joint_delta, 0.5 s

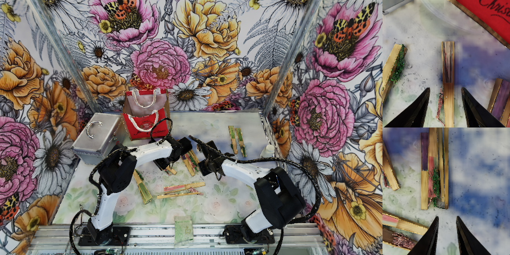R joints 31 87 47 -23 1 3, 295 -132 65, 41 22 -89, 46 -89 0, 32. L joints -44 124 92 -62 -33 -96, 341 96 53, 35 43 -83, 77 -64 -2, 57. Camera -134 -59 878, 65 -1 -76, -1 -100 0

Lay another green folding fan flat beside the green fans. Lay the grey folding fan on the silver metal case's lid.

R499571497565499501501 L535515460582499545501
